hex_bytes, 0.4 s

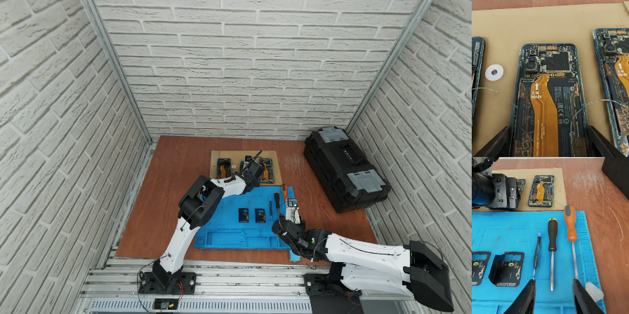R 218 785 345, 0 58 82, 100 -1 1, 40. L 73 869 591, 4 72 70, 100 0 -6, 78. Camera 894, 1 77 64, 100 -2 0

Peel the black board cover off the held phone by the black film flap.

8017FF7FF8087F68019347DB8158327FB7FD7FC9C8
